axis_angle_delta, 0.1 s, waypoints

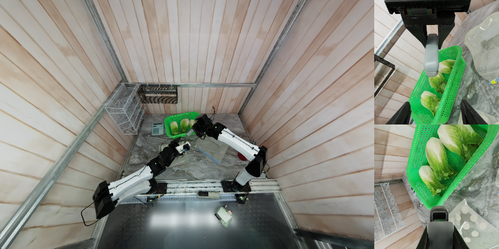R 352 -3 252, 60 38 -70, -47 -54 -70, 24. L 249 87 242, 85 -49 -17, -45 -54 -71, 59. Camera -128 64 886, 63 -2 -77, -2 -100 0

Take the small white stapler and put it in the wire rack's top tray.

right position: 0.0 0.1 -0.4; rotation: -0.55 0.70 0.45 1.2; gripper: 1.8
left position: 0.0 0.0 0.1; rotation: 0.89 0.45 0.00 0.5; gripper: 6.0
